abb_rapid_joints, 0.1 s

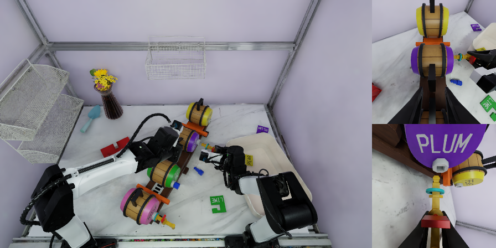R joints 12 87 24 38 -5 -70, 378 -203 87, 86 28 -43, 50 -25 83, 19. L joints -48 98 75 -23 -15 -14, 341 -20 175, 64 -34 -69, -47 -88 0, 40. Camera -126 -55 884, 64 -1 -77, -2 -100 0
T_ROB_R: MoveAbsJ [12.5,87.2,24.5,37.9,-5.2,-70.0], vmax, fine, tool0;
T_ROB_R: g_MoveTo 19.4;
T_ROB_L: MoveAbsJ [-48.3,97.5,74.9,-23.1,-14.9,-14.2], vmax, fine, tool0;
T_ROB_L: g_MoveTo 40.1;

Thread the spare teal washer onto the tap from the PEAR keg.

T_ROB_R: MoveAbsJ [13.0,87.2,25.5,37.8,-5.5,-69.9], vmax, fine, tool0;
T_ROB_R: g_MoveTo 0.0;
T_ROB_L: MoveAbsJ [-47.6,99.1,75.2,-21.1,-15.2,-13.9], vmax, fine, tool0;
T_ROB_L: g_MoveTo 39.5;
